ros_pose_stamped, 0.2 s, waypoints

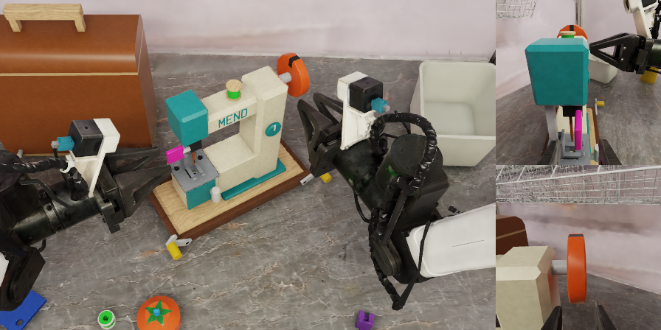R 432 -117 194, 86 50 8, 50 -86 -2, 25. L 344 96 172, 53 -85 -1, -85 -53 -1, 28. Camera -29 0 681, 59 -4 -81, -2 -100 4
right_pose: {position: {x: 0.4316, y: -0.1172, z: 0.1942}, orientation: {x: -0.657, y: -0.170, z: -0.707, w: 0.199}}
right_gripper: {position: 0.0254}
left_pose: {position: {x: 0.3441, y: 0.0960, z: 0.1715}, orientation: {x: 0.620, y: -0.349, z: 0.616, w: 0.339}}
left_gripper: {position: 0.0280}

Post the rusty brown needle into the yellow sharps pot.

right_pose: {position: {x: 0.4012, y: -0.1088, z: 0.1935}, orientation: {x: -0.673, y: -0.159, z: -0.702, w: 0.173}}
right_gripper: {position: 0.0256}
left_pose: {position: {x: 0.3440, y: 0.0960, z: 0.1713}, orientation: {x: 0.620, y: -0.349, z: 0.616, w: 0.339}}
left_gripper: {position: 0.0284}
